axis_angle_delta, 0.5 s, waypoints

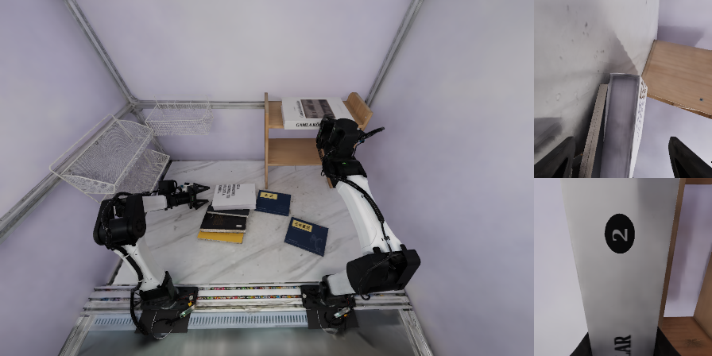R 488 -285 451, 100 -8 -1, -1 0 -100, 36. L 437 245 59, 46 -80 -39, 33 -25 91, 79. Camera -56 -61 795, 63 -1 -77, -1 -100 1

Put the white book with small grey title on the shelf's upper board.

right position: 0.0 -0.1 -0.3; rotation: -0.07 0.93 -0.35 0.8; gripper: 0.0
left position: 0.0 0.0 0.0; rotation: -0.79 -0.15 -0.60 0.1; gripper: 8.0
